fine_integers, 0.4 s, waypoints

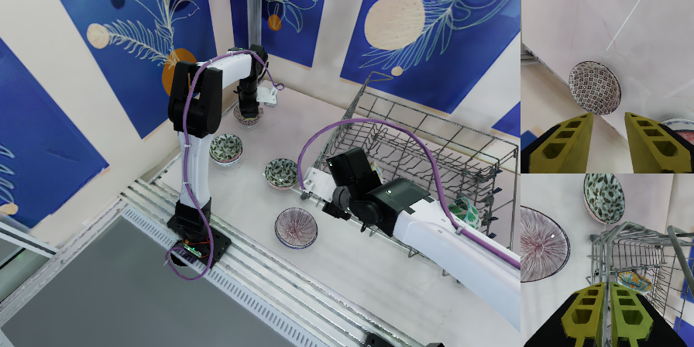R 241 18 169, 50 31 -81, 85 4 53, 5. L 440 420 119, 26 21 -94, -73 -60 -33, 38. Camera -129 6 708, 49 31 -82, 54 -84 0
24060,1765,16936,18673,21282,8717,480,44049,42038,11927,-25592,12096,-2140,3762

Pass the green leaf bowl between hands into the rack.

29023,-95,17371,18340,19945,8541,0,44044,42028,11910,-25600,12097,-2128,3810
